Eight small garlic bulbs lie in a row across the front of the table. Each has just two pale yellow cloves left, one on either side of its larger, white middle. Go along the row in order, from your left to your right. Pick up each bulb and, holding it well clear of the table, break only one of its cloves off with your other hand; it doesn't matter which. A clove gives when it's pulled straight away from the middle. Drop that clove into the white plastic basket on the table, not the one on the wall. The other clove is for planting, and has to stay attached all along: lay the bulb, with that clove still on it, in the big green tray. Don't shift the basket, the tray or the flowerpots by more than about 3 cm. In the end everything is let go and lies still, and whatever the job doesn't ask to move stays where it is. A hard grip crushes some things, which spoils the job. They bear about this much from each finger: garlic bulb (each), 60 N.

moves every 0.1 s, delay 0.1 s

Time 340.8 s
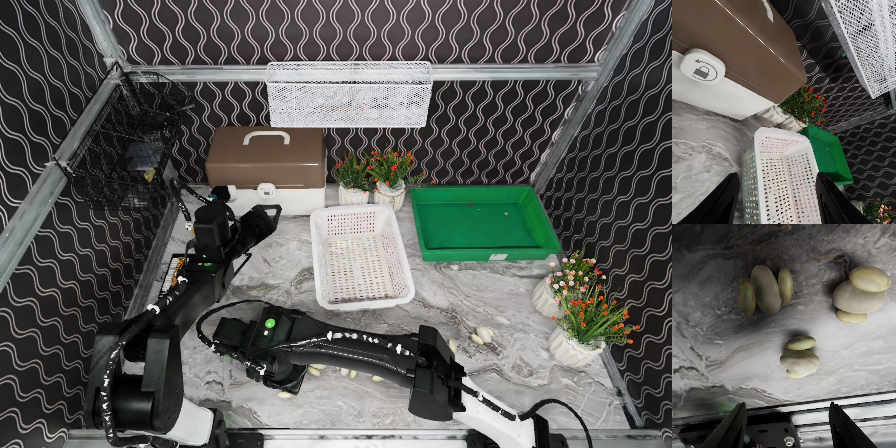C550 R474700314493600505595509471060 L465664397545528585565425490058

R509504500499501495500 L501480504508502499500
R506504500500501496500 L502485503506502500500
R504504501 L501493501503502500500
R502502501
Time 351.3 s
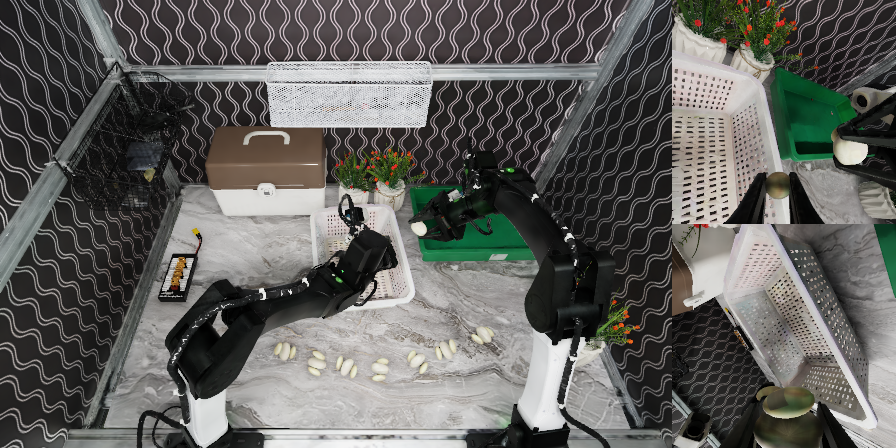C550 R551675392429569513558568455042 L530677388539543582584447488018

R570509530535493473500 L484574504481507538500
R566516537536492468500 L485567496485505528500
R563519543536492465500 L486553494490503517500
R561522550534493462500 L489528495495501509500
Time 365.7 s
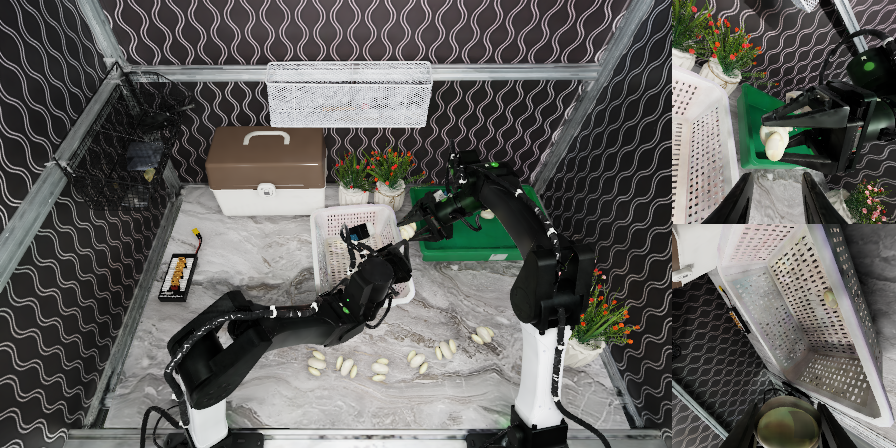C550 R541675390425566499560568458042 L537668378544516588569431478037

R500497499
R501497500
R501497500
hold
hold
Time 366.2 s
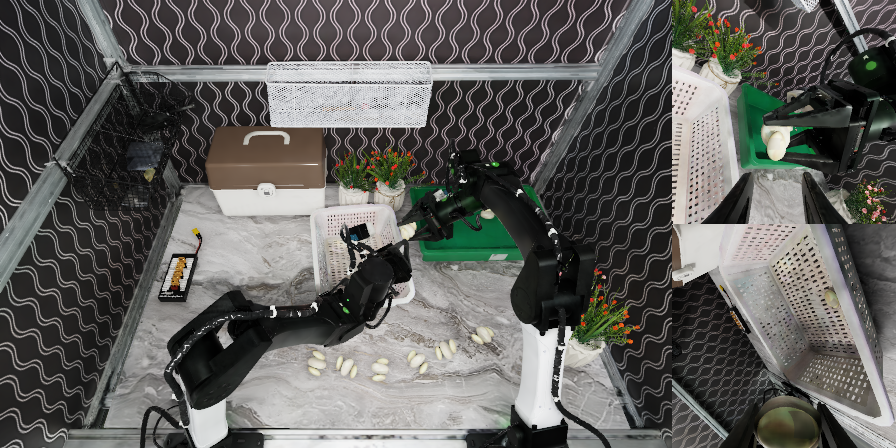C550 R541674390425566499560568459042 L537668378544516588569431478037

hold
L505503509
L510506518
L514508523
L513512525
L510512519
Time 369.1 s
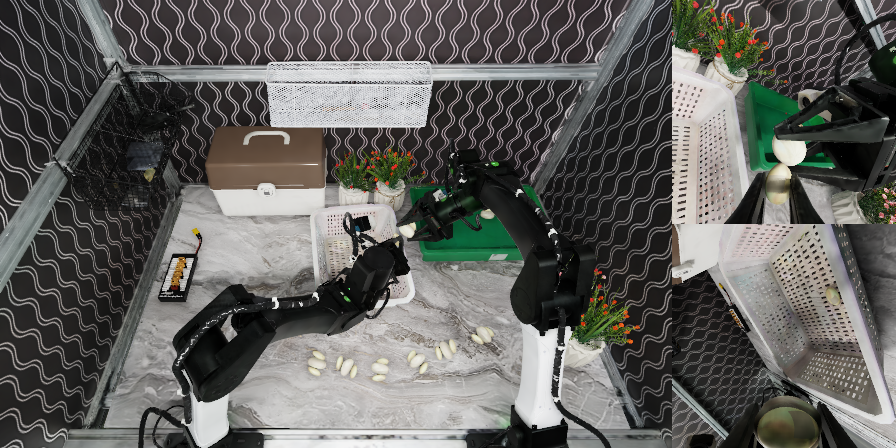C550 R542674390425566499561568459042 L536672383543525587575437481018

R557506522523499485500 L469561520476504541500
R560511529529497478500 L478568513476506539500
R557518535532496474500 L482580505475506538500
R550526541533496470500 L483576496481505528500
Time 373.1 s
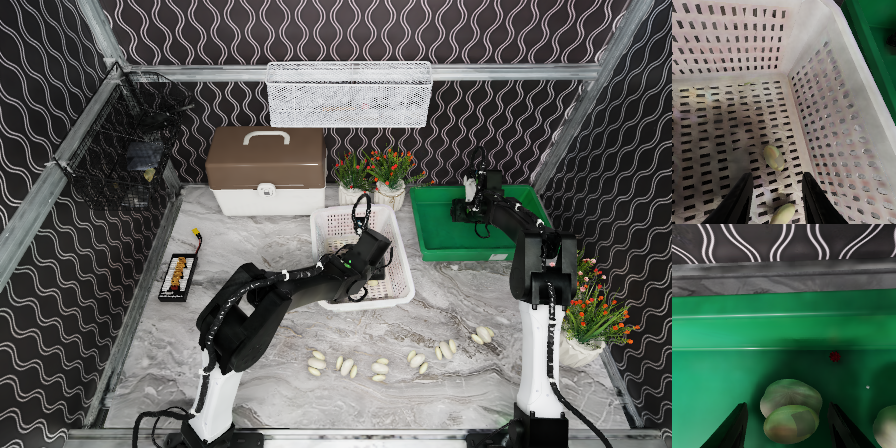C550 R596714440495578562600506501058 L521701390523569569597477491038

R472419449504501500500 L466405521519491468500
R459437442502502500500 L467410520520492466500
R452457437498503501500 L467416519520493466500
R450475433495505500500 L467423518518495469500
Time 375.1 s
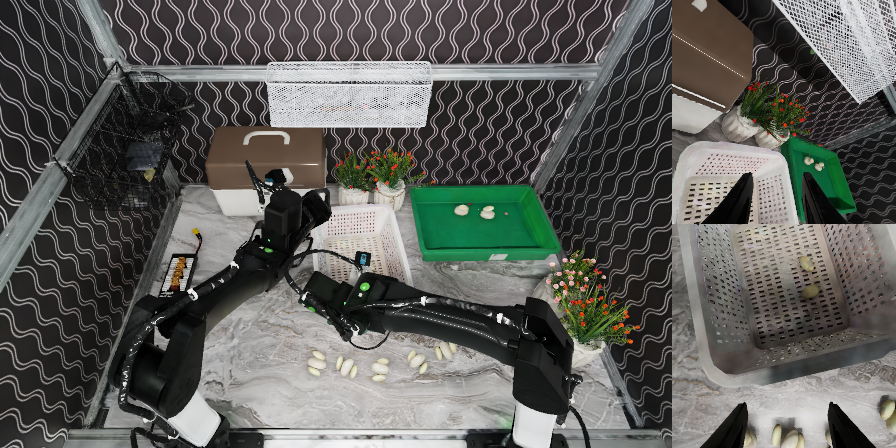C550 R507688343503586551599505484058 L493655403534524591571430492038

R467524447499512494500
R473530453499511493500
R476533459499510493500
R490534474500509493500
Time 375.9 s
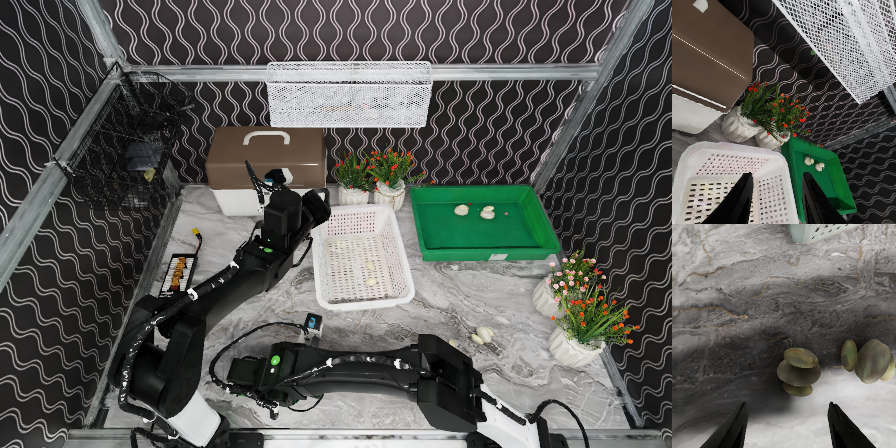C550 R488706323511588547596503473058 L493655403534524591571430492038

R511502498500501495500
R511502498500501494500
R512502498500501494500
R512502498500501494500
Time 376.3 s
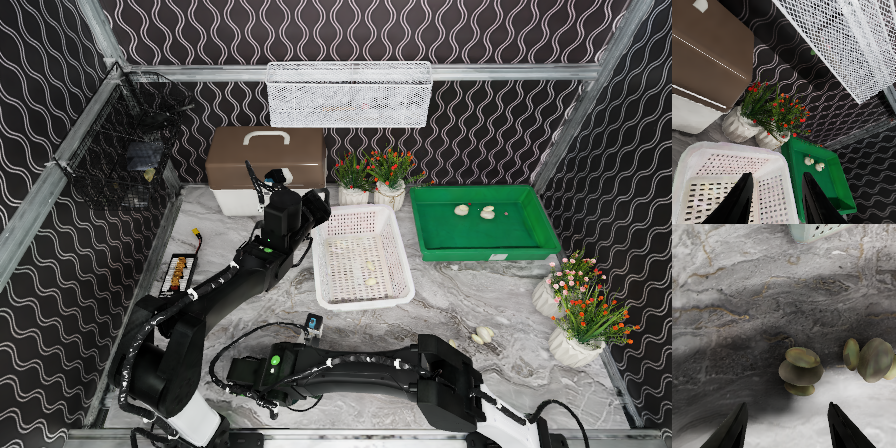C550 R488706323511588547596503472058 L493655403534524591571430492038

R510502499500500495500
R508502499500500496500
R505502500
R504502500
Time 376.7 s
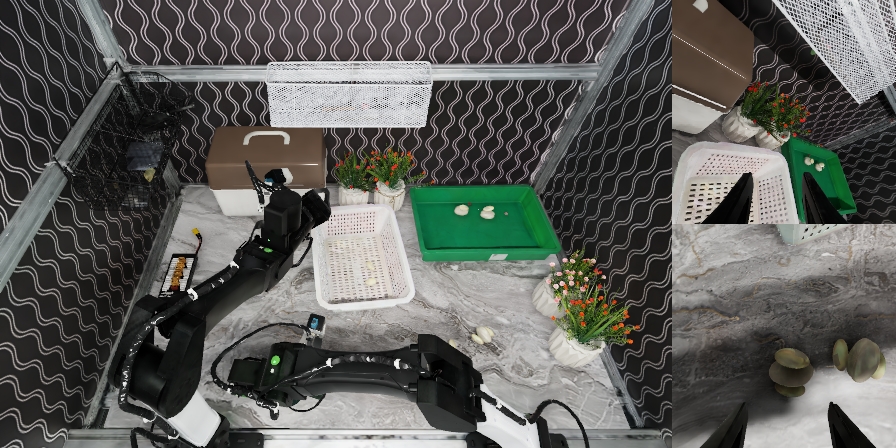C550 R490706322514587547596500471058 L493655403534524591571430492038

R502501500
hold
hold
hold
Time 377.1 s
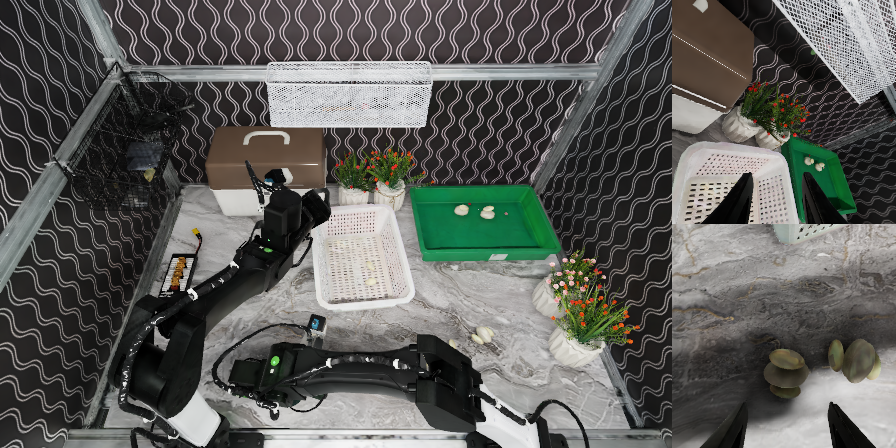C550 R490706322515587546596499471058 L493655403534524591571430492038

hold
R501510507
R503519512501499500500
R502525515
R498523518501498503500
R493516516501498504500
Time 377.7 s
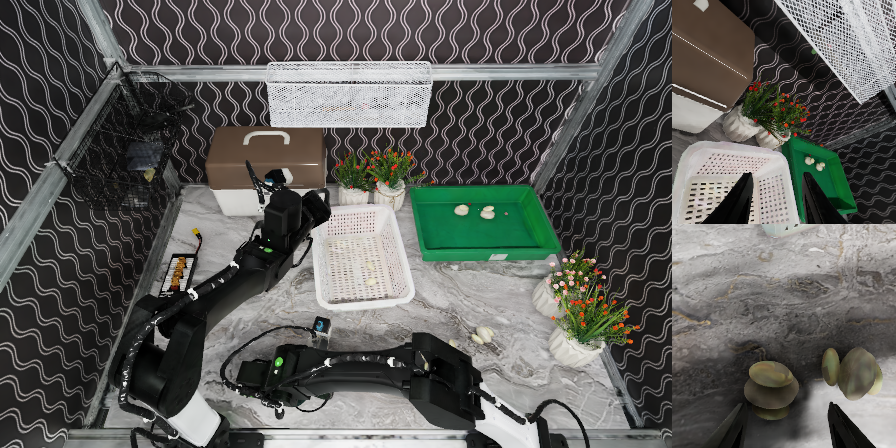C550 R494713324519587546596495471058 L493656403534524591571430492038

R491512512501498504500
R490506508501497504500
R491502505501497503500
R493500504501498503500
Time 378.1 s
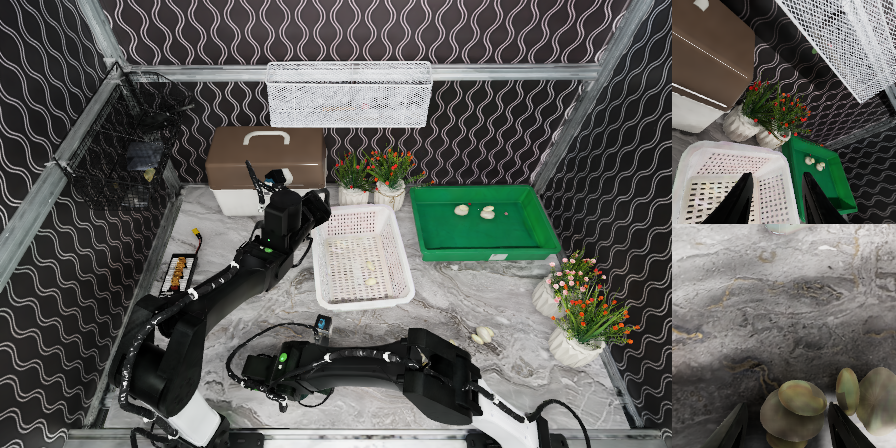C550 R494717327517587546596496471058 L493656403534524591571430492038

R493498504501498503500
R494498504501498503494
R494498503501499502494
R495497503501499502487
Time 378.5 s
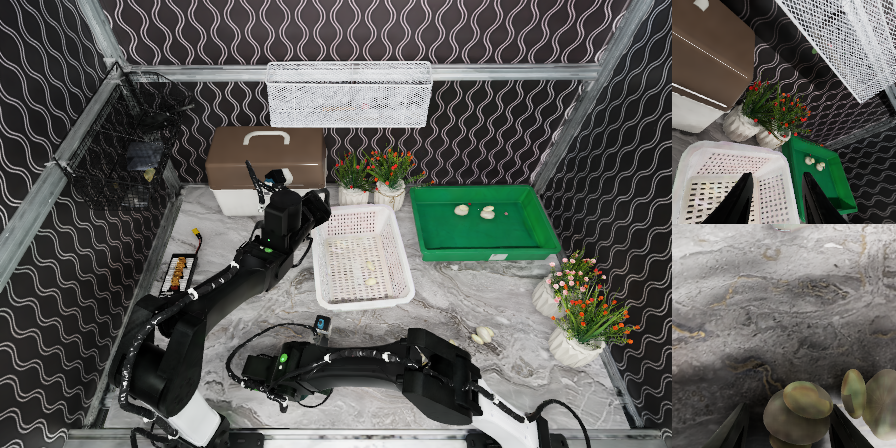C550 R493717327516587547596497472055 L493656403534524591571430492038

R496496503501499502487
R497484503501500502487
R499472504500500502491
R507451511499500506493
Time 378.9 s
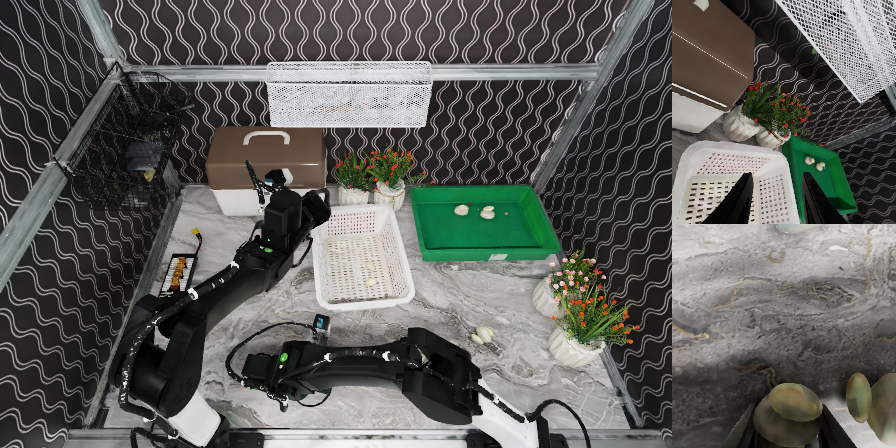C550 R493717328515587547596498473041 L493656403534524591571430492038

R514433519497500511494
R525423529494500517494
R532423535491499522504
R536436538489498525500
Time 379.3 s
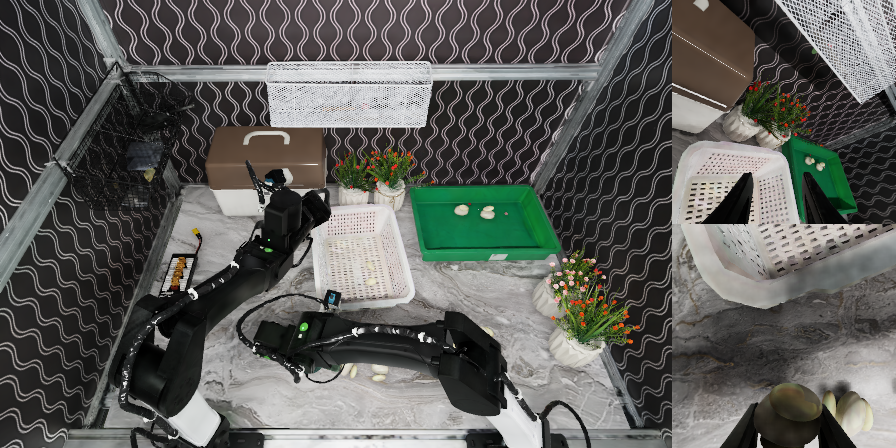C550 R500697339505589545595510470041 L493656403534524591571430492038

R533449539487495527500
R530458539487493530500 L509500492
R527462540487491533500 L517501484
R525464541488490535500 L531504470
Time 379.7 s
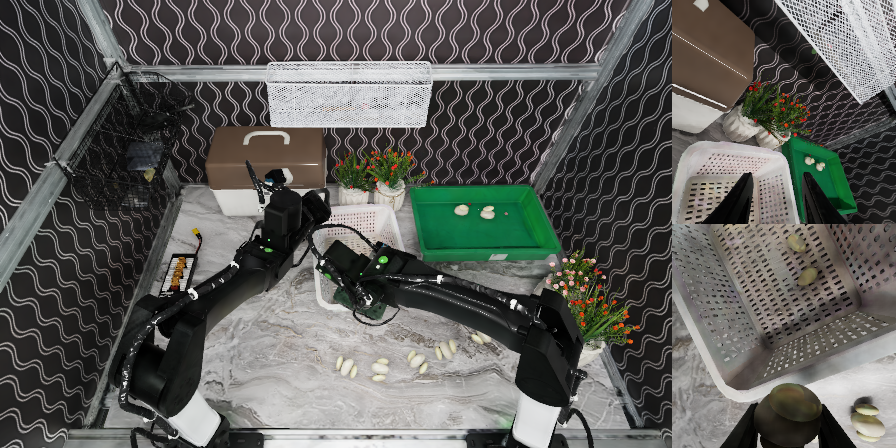C550 R515685354489593535590525464041 L494656403534524591571430492038

R523463542489490537500 L542507457
R521466542490489537500 L546511450
R521467543492488537500 L545507450502496500500
R516469544495488534500 L543504455503494499500
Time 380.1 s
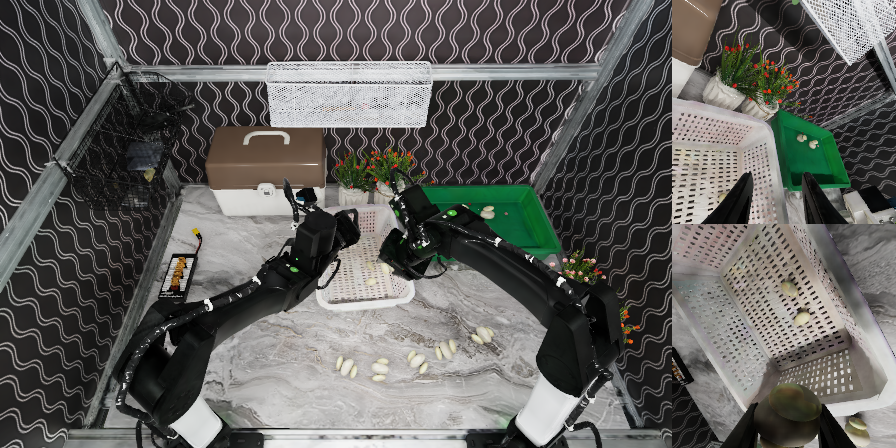C550 R532679372463590525578544456041 L512661390539528588572432490038

R515478541495487530500 L543505459503493498500
R509489529495488524500 L541511471502492498500
R505493520496489520500 L541517481501492499500
R495489506498490515500 L531513500501492499500
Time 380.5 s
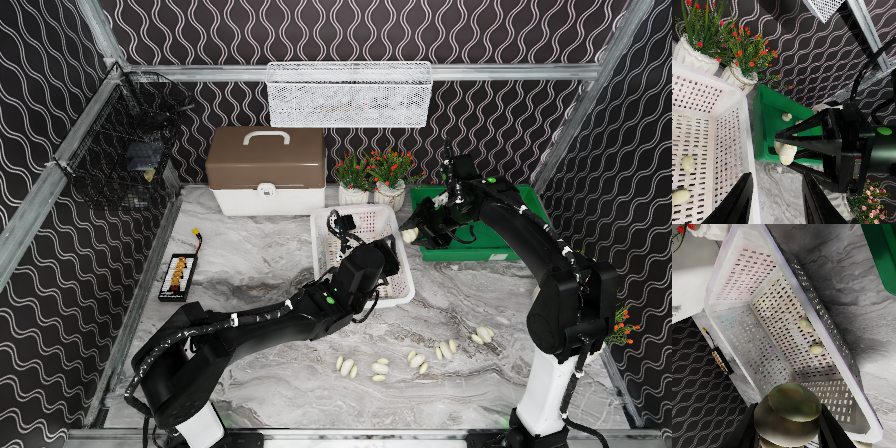C550 R545678390442580518566559454041 L533665374540527588573433488038

R488485499501491512500 L522505511502492498500
R485483495502493510500 L507498513503493497500
R486483496502494509500 L500495508503494497500
R487484497502495508500 L495496503502496498500
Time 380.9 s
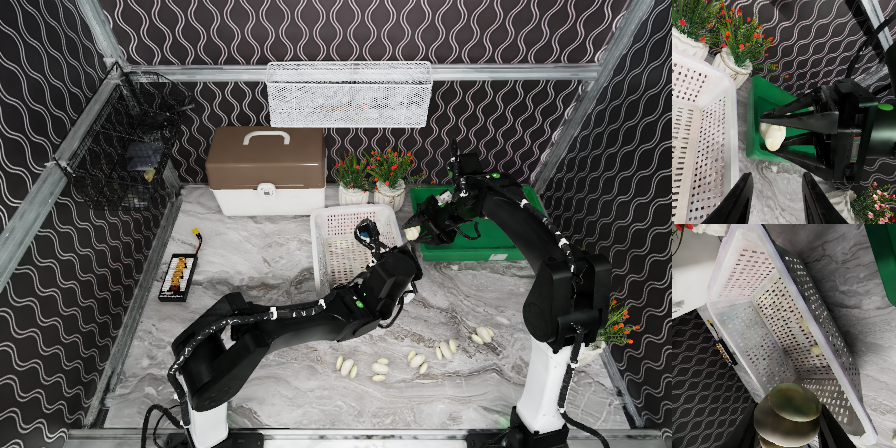C550 R545678391439577515566561456041 L540668376537527589574433490038

R488485497502496507500 L496497502501497498500
R489487498502497506500 L496497502501497498500
R492490498501498504500 L496498502501497498500
R494492499501498503500 L497498501
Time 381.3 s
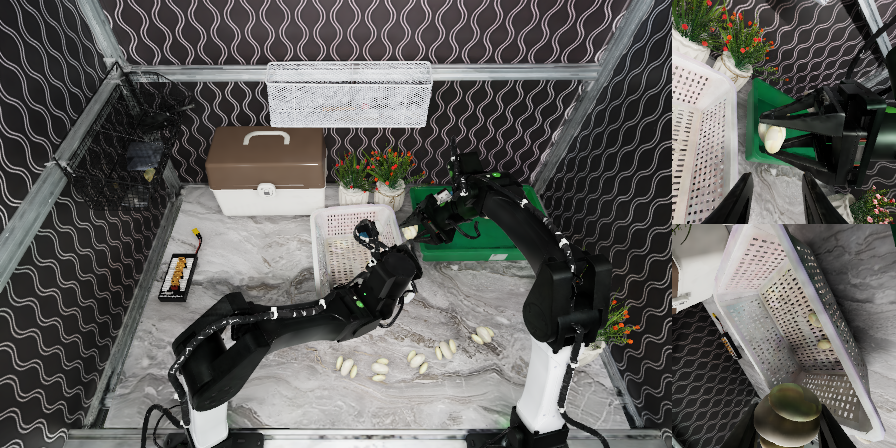C550 R542676390434574513564564458041 L539667377536525590573432490038

R497494500 L498499501
R499497500 L498501500
hold
L500502499
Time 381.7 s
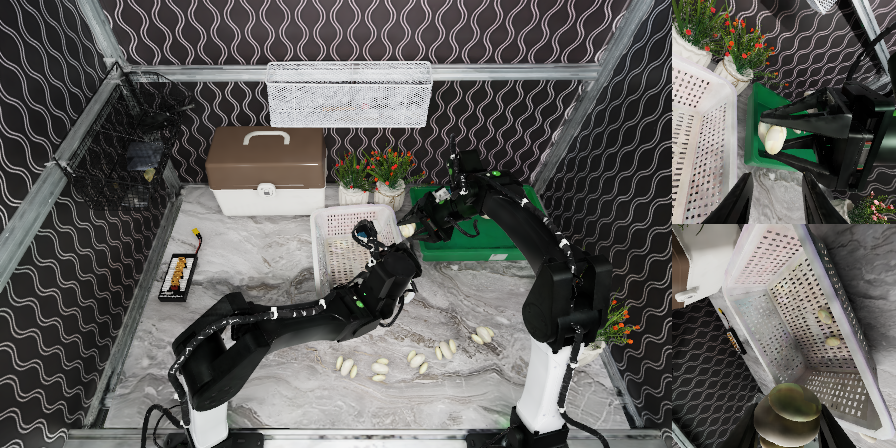C550 R541674390433573514563566459041 L539666377534524591572431491038

L500503499
L500503499
L500502499
L500502499
L500502499
L500502499
L500502499
L500502499
L500503499
L500502499
L500502499
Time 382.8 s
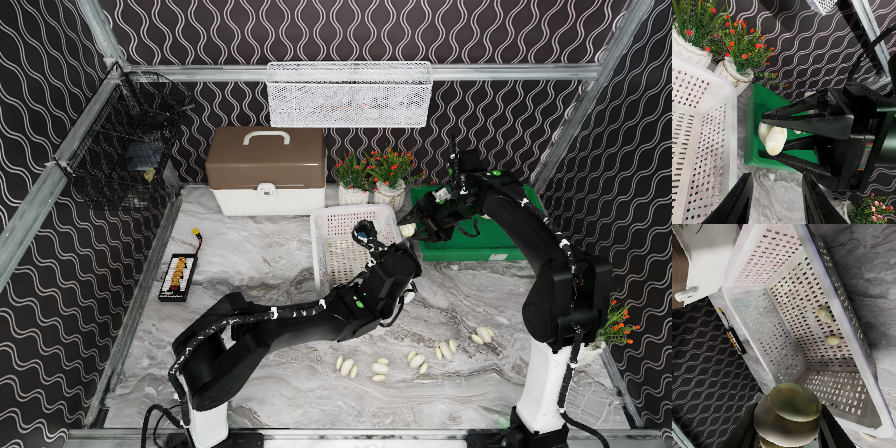C550 R541673390433573513563566459041 L539666377534524591572431491038

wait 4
L503503511
L505505522
L509506528
L512501531
L512494523502502499500
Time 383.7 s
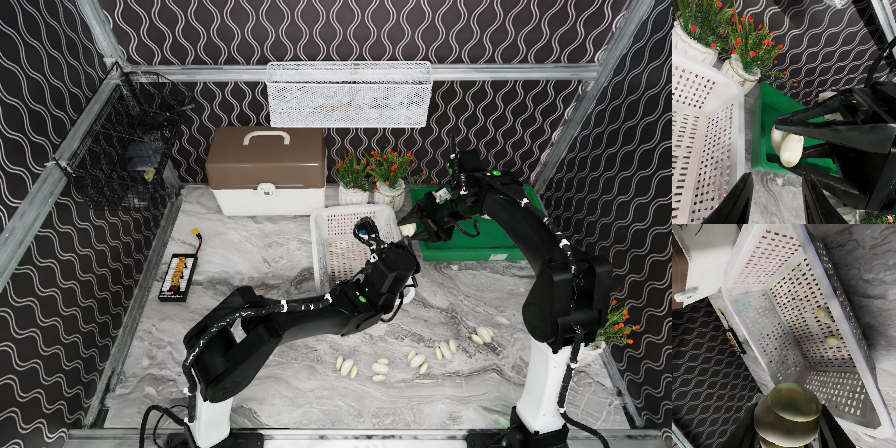C550 R542674390433573514563566459041 L539671383532527591574433494038

L512491516502503499500
L509491509502503499500
L507492506502503499500
L505493505
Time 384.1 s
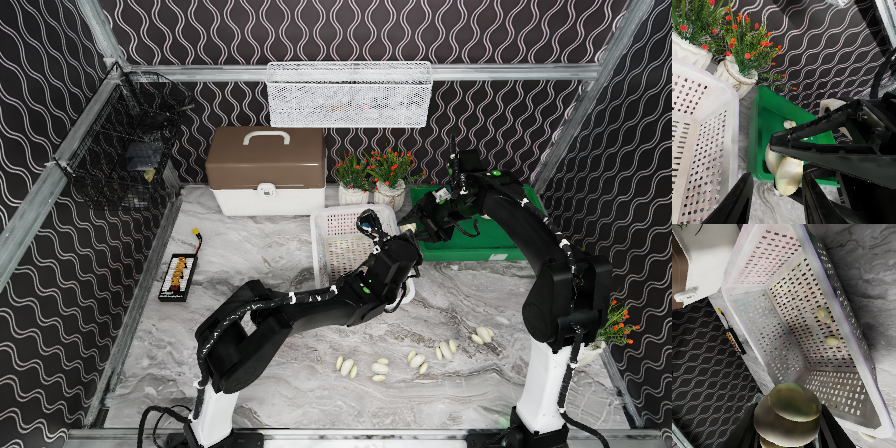C550 R542674390433573514563566459041 L541671387533526591573432493038

L505493505
L504492505
L504492505
L504492504502501499494
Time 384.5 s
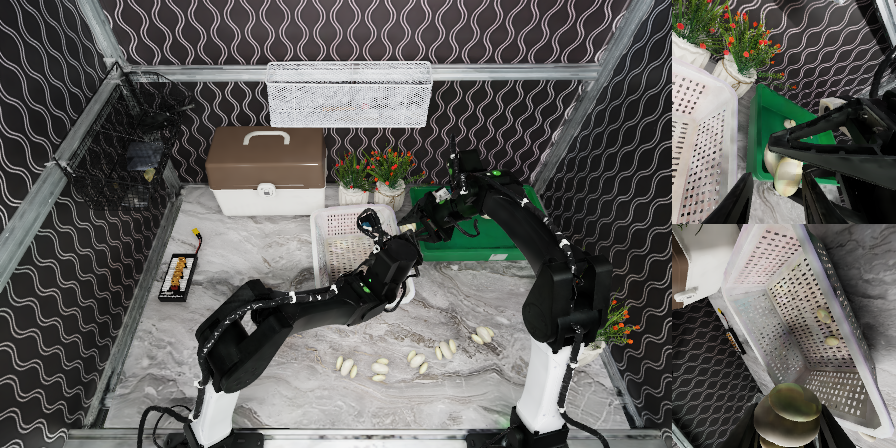C550 R542674390433573514563566459041 L541671387534526590573432492038

L503493503501501499494
L502496501501500499487
L501499500500500500487
L500500500500500500487
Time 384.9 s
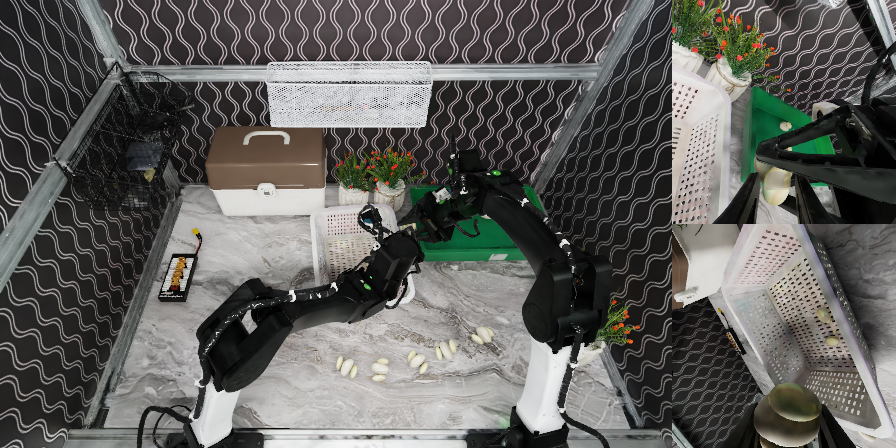C550 R542674390433573514563566459041 L542669388535525591572432491022

L500500500500500500488
L500500499500500500492
L501500499500500500493
L500500499500500500494
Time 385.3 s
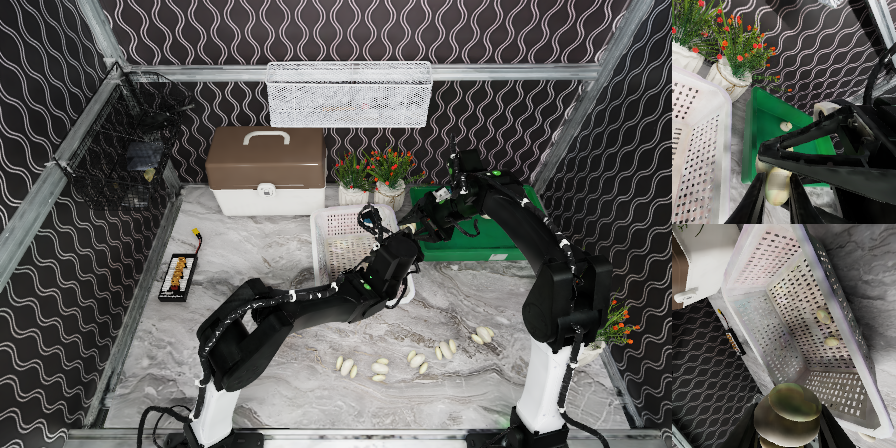C550 R542674390433573514563566459041 L542670388534525591573432491018

L498497494500500500494
L496495488500500500504
L486498481498501504500
L473500476496502508500
R515500503502500498500 L465517486490505518500
R532501508504501494500 L461536500485509528500
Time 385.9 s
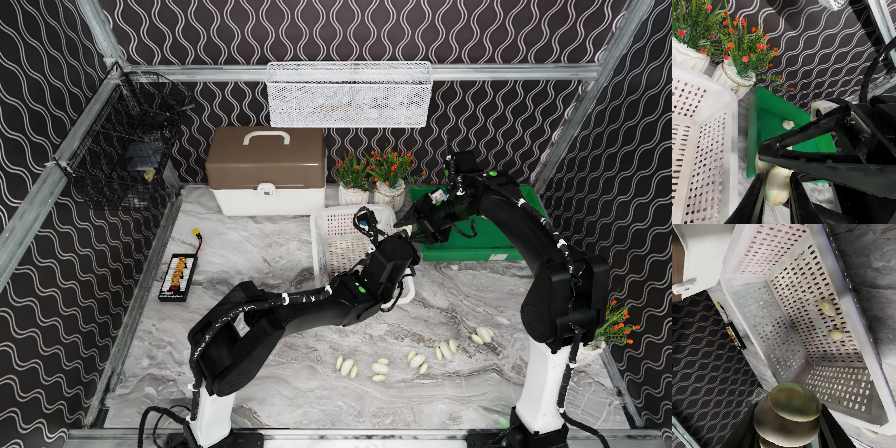C550 R539674388432572511563566460041 L539669385535527590574433491018

R557502513508500488500 L464556512480511537500
R569503511510496483500 L465568517477513541500
R577508512512493476500 L477569512479514537500
R580514513512491471500 L485575503479514534500
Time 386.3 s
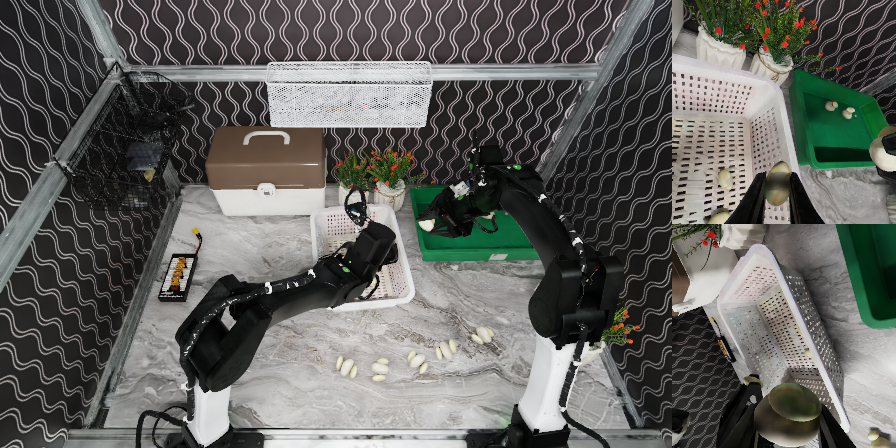C550 R556673394440577519569563465041 L528680392530550582590456494018

R579521517513489468500 L489570494484511525500
R578525521513488466500 L491556492489507516500
R576529527514488465500 L493531492494504508500
R575529533515488465500 L493516494497501504500
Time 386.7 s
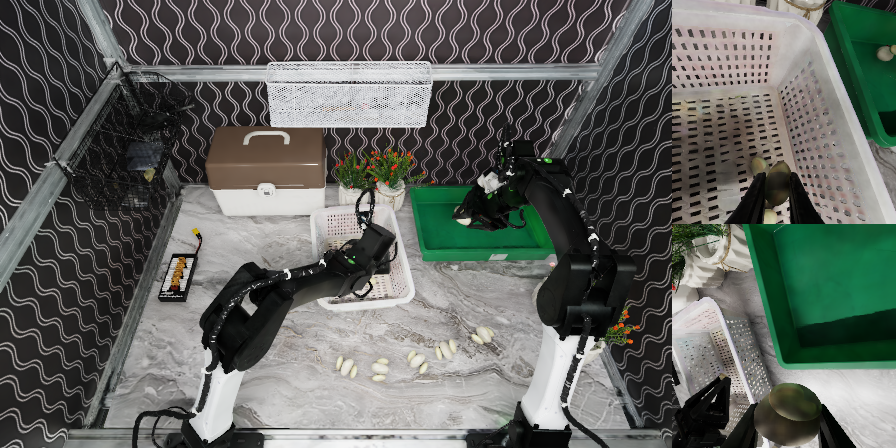C550 R581678401462588527587544479041 L526699392524567570597477489018

R572531541516489466500 L493510496498500503500
R571533546517490468500 L493510496498500502500
R566536547514492474500 L493510496
R561538546511494479500 L493510496
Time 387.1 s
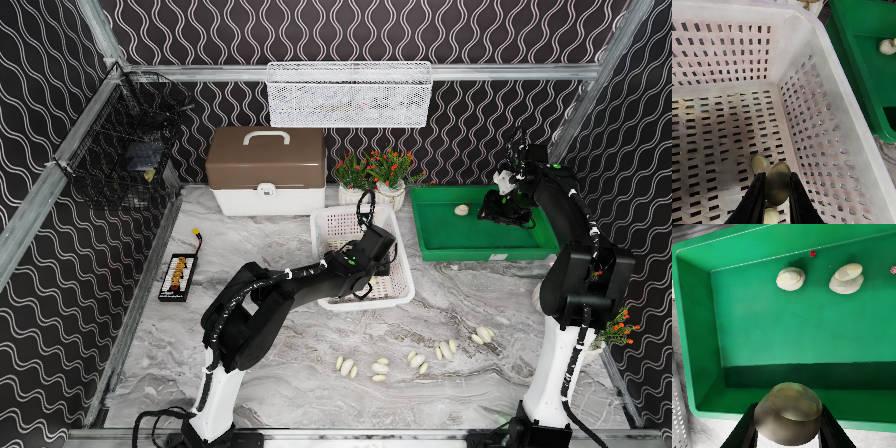C550 R604690415488591539599515494041 L526700392524568570597478488018

R553538542507496487500 L494507497
R546533540506497492500 L497503499
R536527533506498495500
R529525527505499497500
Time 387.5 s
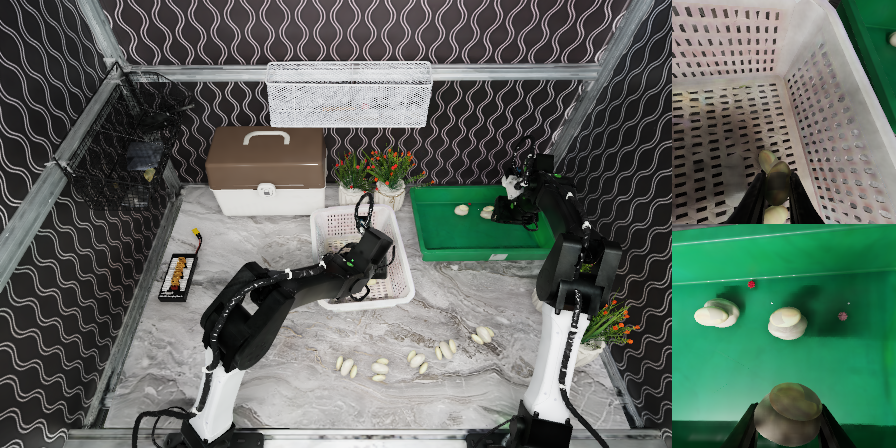C550 R618703425495591542600506498041 L524702391523569569597479489018

R518523519503499498500
R513522516
R507518510
R505514507
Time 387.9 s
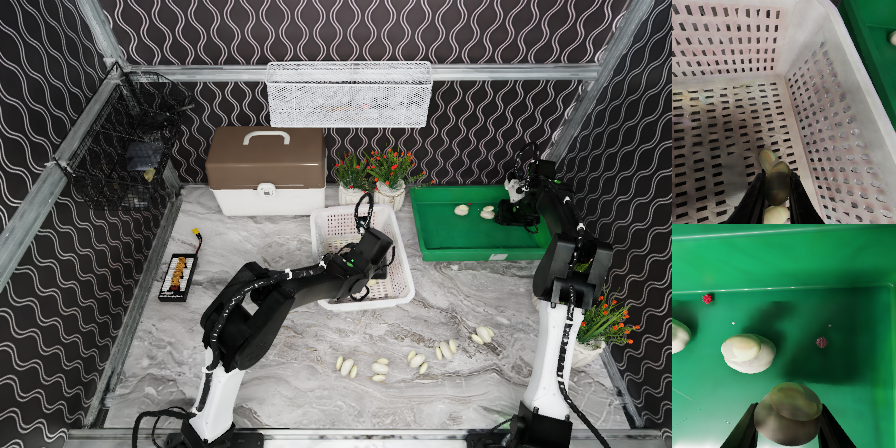C550 R624712430497590543600504499041 L524703391523569569597479489018

R504506506
R503503504
R503504502
R502504501
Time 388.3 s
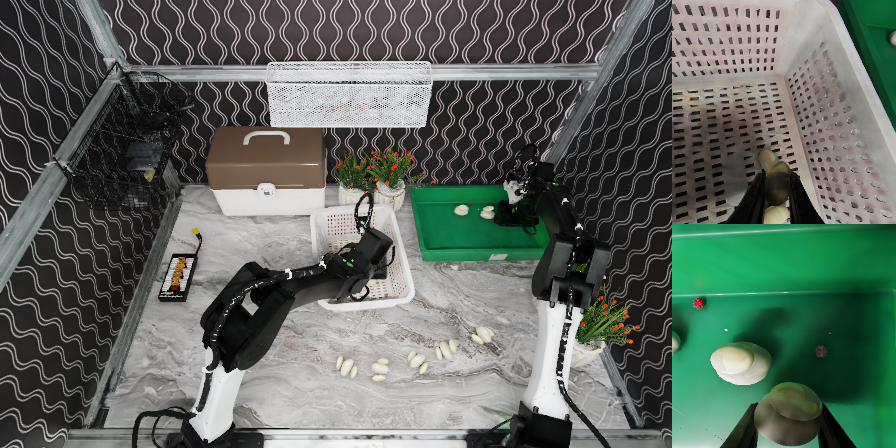C550 R624713432497590544600503499041 L524703391523569569597479489018

R502505500
R502505500
R502505499
R501505499
